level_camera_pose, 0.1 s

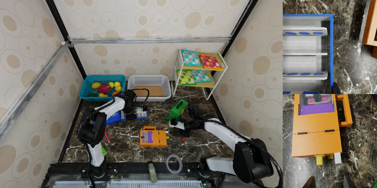R 213 781 332, -66 75 5, 9 1 100, 39. L -42 800 441, 33 94 3, 14 -2 -99, 3. Camera 875, 0 77 64, 100 0 0
R553695333434575505509501600039 L489700360533594503514498401003

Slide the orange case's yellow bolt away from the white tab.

R556695328423563501501501600040 L497703362536593504511500401000
